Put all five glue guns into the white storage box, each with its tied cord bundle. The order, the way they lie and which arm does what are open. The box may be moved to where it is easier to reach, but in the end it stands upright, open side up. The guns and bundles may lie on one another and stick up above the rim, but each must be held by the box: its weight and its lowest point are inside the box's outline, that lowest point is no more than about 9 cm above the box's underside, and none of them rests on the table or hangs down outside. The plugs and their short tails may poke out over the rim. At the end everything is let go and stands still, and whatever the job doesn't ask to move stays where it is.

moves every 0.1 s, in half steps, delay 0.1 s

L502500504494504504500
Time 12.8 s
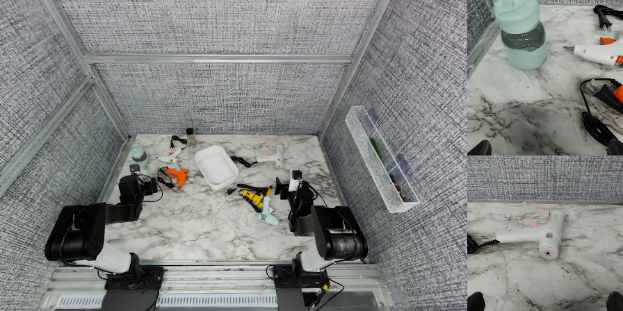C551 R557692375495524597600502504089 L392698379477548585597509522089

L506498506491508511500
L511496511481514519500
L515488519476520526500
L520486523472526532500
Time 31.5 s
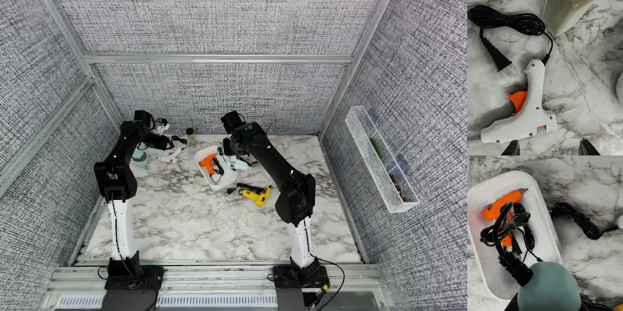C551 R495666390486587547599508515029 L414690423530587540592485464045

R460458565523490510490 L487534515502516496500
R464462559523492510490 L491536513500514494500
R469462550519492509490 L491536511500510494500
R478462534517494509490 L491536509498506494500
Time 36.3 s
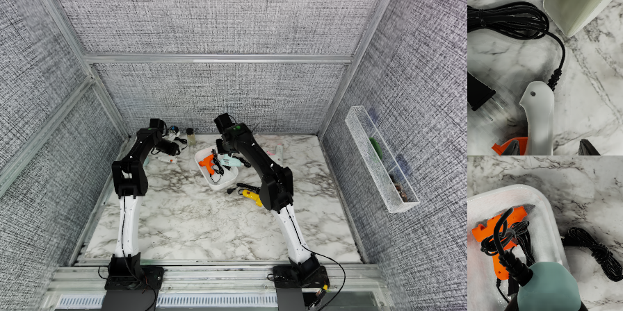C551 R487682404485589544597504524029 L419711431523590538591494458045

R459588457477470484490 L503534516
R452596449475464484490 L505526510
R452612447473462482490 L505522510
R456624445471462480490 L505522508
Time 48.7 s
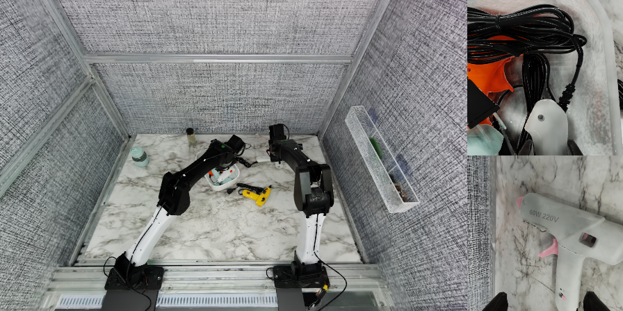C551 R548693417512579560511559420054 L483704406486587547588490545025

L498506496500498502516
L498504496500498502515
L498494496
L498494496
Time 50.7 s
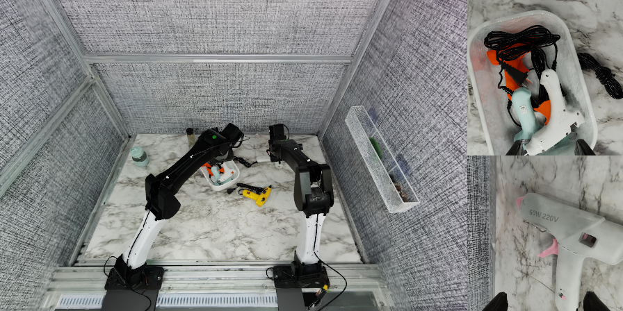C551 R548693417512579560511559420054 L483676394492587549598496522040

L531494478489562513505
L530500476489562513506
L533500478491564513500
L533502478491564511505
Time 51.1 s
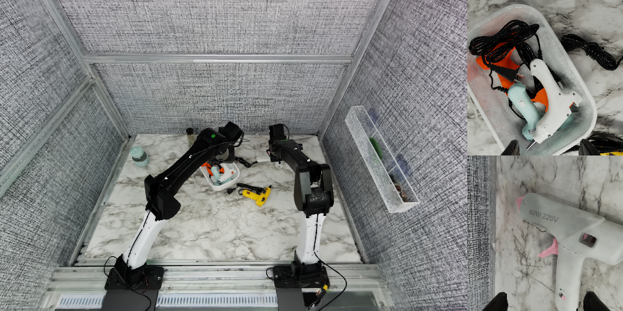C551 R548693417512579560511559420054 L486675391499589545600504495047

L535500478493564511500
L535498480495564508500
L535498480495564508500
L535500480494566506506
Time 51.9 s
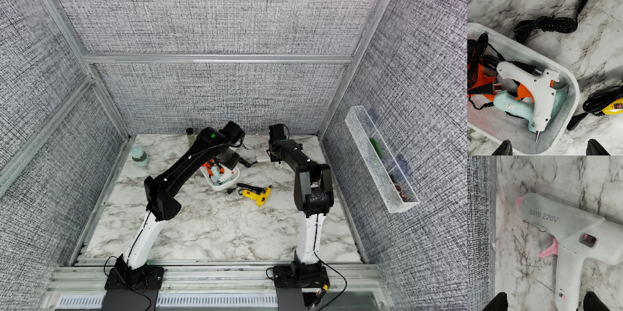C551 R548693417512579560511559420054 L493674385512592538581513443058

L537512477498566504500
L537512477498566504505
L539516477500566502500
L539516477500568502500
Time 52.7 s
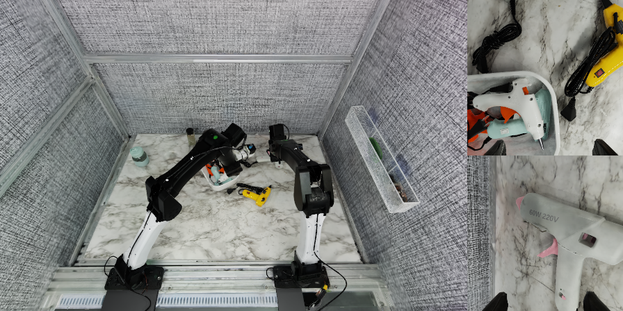C551 R548693417512579560511559420054 L500677378522594527537518409068

L543508479506568494500
L543516479503568492500
L543518479503568492500
L543532479501568492500
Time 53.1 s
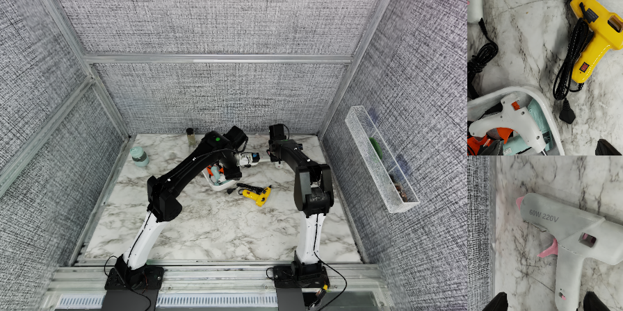C551 R548693417512579560511559420054 L503679375527594521510519402071

L543548477502568494500
L541560479498560496505
L537564481496552496505
L533554486496542494500
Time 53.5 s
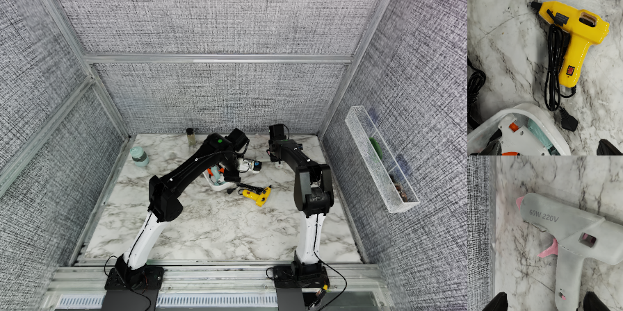C551 R548693417512579560511559420054 L507683372531594515483521404074

L529542488495536492500
L525532488495528492500
L525534490494524494500
L523538490494522494500
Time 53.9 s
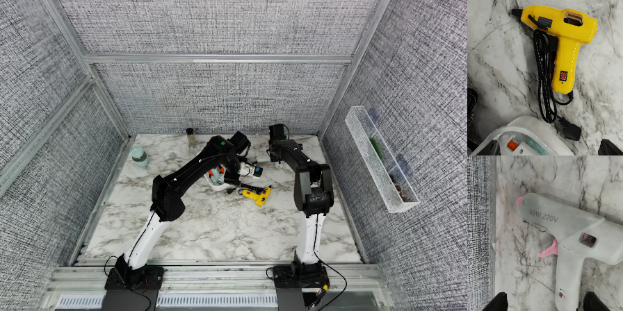C551 R548693417512579560511559420054 L508687371533594510470521407076

L523538488492522495500
L519534487492522495500
L519528487491518493500
L517522489491514493500
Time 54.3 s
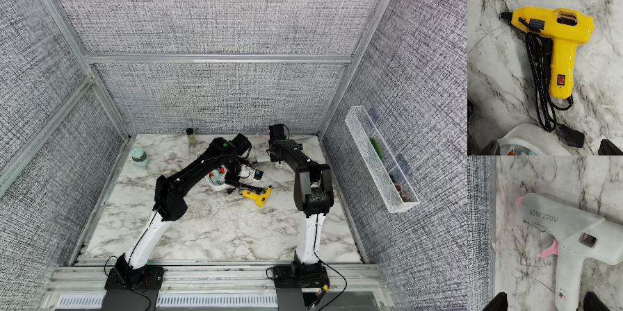C551 R548693417512579560511559420054 L509691370532594508464520409076

L517516489493510492500
L515516491493508492500
L515516491493508492500
L515514491493508492500
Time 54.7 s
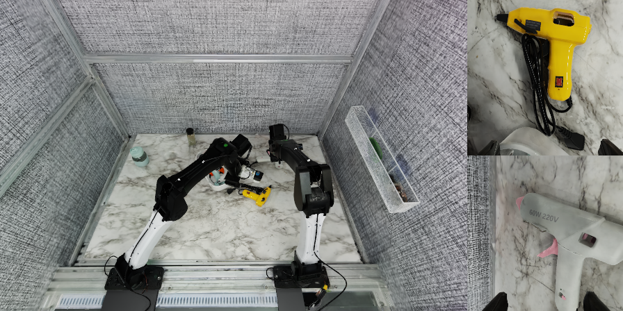C551 R548693417512579560511559420054 L510692370533594507462520410076

L514510493494506494500
L510508495496504496500
L506508498
hold
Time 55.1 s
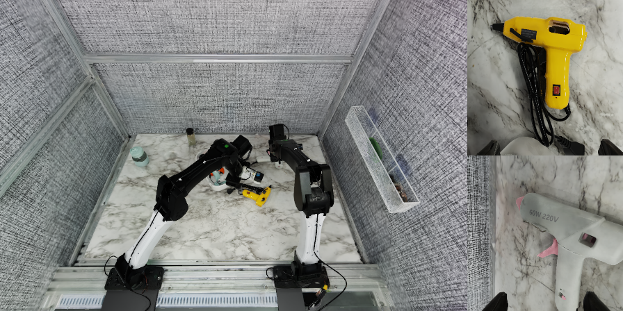C551 R548693417512579560511559420054 L511693369535594503460518410076

hold
hold
hold
R498480500494500506500 L506518502498498502500
R498458500487498511500 L512538499496494502500
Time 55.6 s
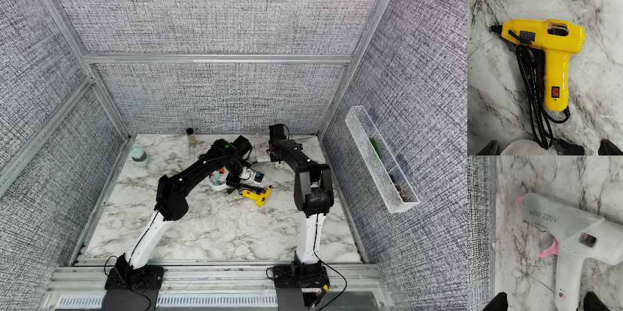C551 R548693417512579560511559420054 L511693369536593503459518410076

R498428500481496519500 L520564497492492507500
R496414500476494524500 L522580493491490509500
R493438486472494524500 L520578495493490509500
R490464473465494520500 L518572497494490506500
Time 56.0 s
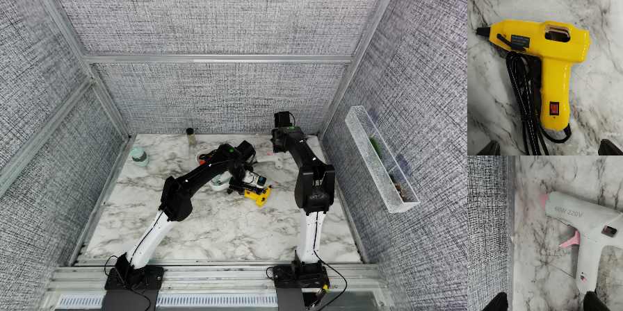C551 R549678421505581558508558419054 L515702368533594500459514410076

R487484463461492521500 L516562503498492504500
R488502467467494514500 L512558505498492504500
R492512468475496510500 L510562503498494504500
R492520466480498505500 L504544502498494504500
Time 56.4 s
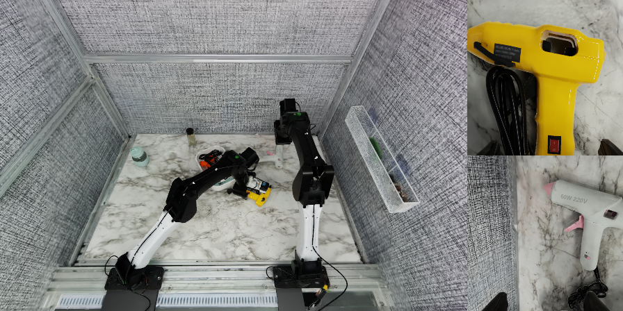C551 R549671420497586550506550414054 L518711367532595498460512409076

R493518478486498503500 L500524502500494504500
R493510490492500503500 L498510502500494504500
R496508494 L494508502500494504500
R496504498 L492508503500494504500
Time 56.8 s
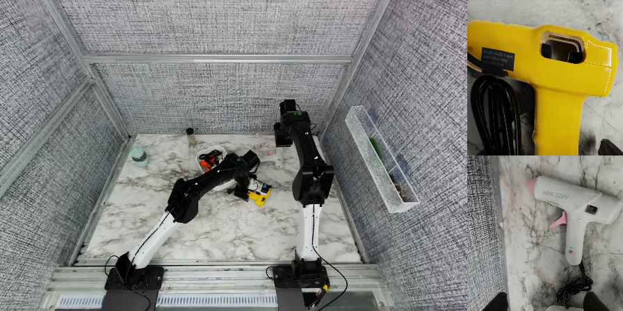C551 R548673417495590544506544411054 L519715367532595498460512409076

R496500500 L492508503500494504500
R498498502 L492506503500494504460
R498496504 L494500502500496502460
L496498500500498502460
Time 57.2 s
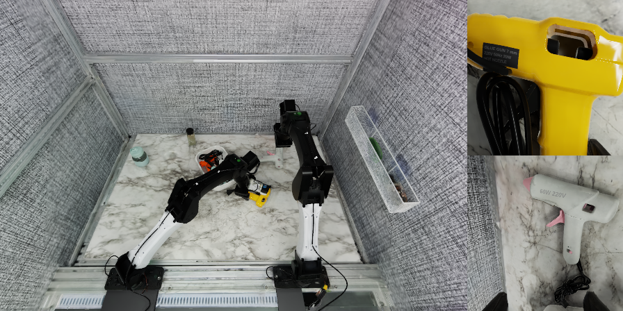C551 R548673417495590543506543410054 L519716368531595499462511408047

L496496498500500502463
L496496500500500502463
L496496500500500502464
L498496500
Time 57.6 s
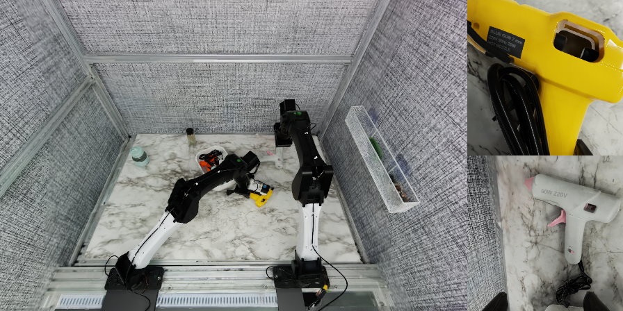C551 R548673417495590544505544410054 L519716368531595499463511408037

L498496502
L498496502
L500472502504500498490
L502450502506498494490
L504422504507498489490
L504392504511498485490
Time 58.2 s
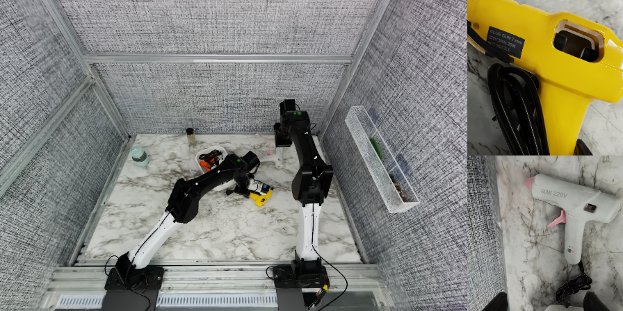C551 R548673417495590543505544410054 L518716368530595499463511408037

L508366505515498479490
L515372507514500477490
L513366511514494477490
L509372515512488477490
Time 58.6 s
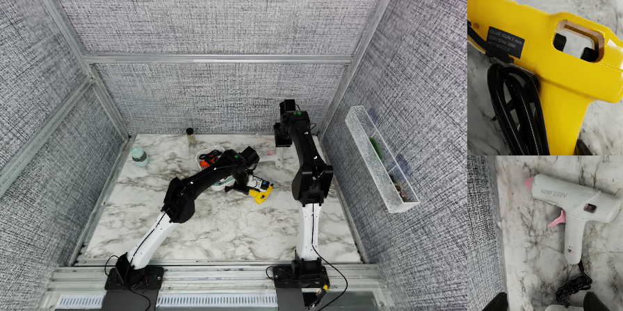C551 R548673417495590543505544410054 L517706367532595503464515408037

L507376516512484477490
L500376524512470477490
L494374532513460479490
L488388537509450479490
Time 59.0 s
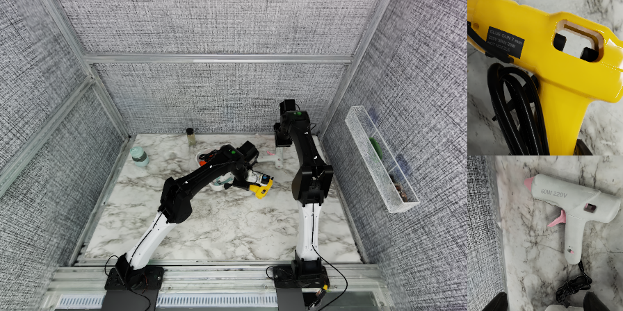C551 R548673417495590543505544410054 L517696368534594508473518405037

L483404543507444481490
L479416548505442482490
L475416550505440482490
L477414550507440480490
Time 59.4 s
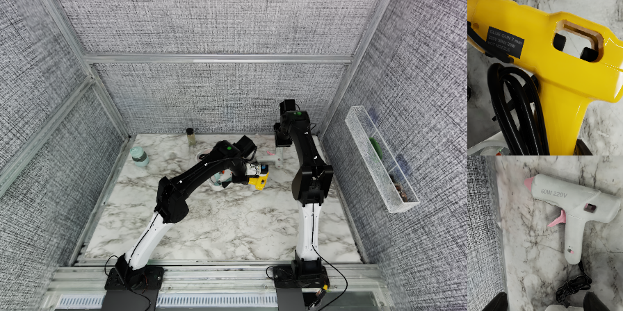C551 R548673417495590543505544410054 L513690373531594516498517402037

L479408550509440479490
L481406549510440477490
L481406551512440475490
L477416550510440475490
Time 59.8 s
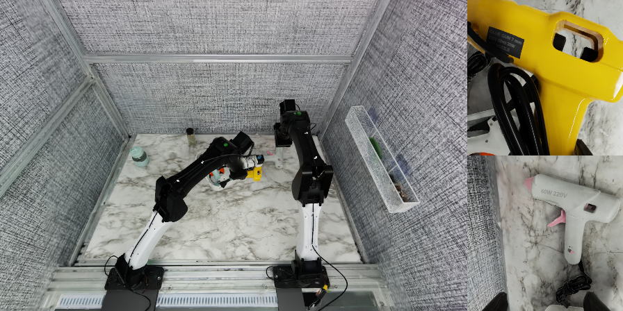C551 R548673417495590543505544410054 L509687378527594523526516405037

L475420552510440475490
L475418552512440473490
L477416552514440471490
L478414554516440471490
